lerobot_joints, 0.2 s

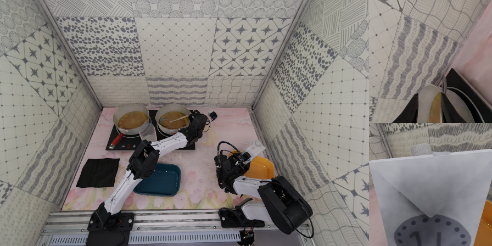R joints 27 74 13 25 78 43, 256 -358 124, 59 -80 -13, -81 -58 -12, 49. L joints -49 142 118 7 -43 53, 524 -117 179, 97 -8 -22, -24 -41 -88, 31. Camera -127 -21 890, 63 -2 -78, -2 -100 1
{"right_j1.pos": 27.5, "right_j2.pos": 73.7, "right_j3.pos": 12.6, "right_j4.pos": 25.4, "right_j5.pos": 78.0, "right_j6.pos": 42.6, "right_grip.pos": 53, "left_j1.pos": -48.6, "left_j2.pos": 142.1, "left_j3.pos": 117.8, "left_j4.pos": 7.4, "left_j5.pos": -42.8, "left_j6.pos": 53.2, "left_grip.pos": 33}

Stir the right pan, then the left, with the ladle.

{"right_j1.pos": 27.5, "right_j2.pos": 74.7, "right_j3.pos": 10.5, "right_j4.pos": 23.6, "right_j5.pos": 82.3, "right_j6.pos": 40.9, "right_grip.pos": 7, "left_j1.pos": -48.7, "left_j2.pos": 142.1, "left_j3.pos": 117.8, "left_j4.pos": 6.9, "left_j5.pos": -42.5, "left_j6.pos": 53.2, "left_grip.pos": 33}
